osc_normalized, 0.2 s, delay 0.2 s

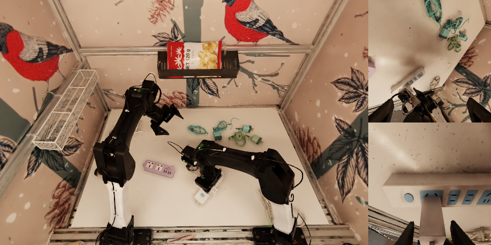R 185 -43 75, -16 -17 -97, 75 -67 -1, 46. L 402 113 246, 7 -62 -78, 46 -67 58, 92. Camera -119 68 882, 64 0 -77, -1 -100 -1

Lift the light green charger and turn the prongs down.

[0.173, -0.182, 0.124, 0.095, -0.073, 0.007, -0.50, 0.000, 0.000, 0.000, 0.000, 0.000, 0.000, -1.00]
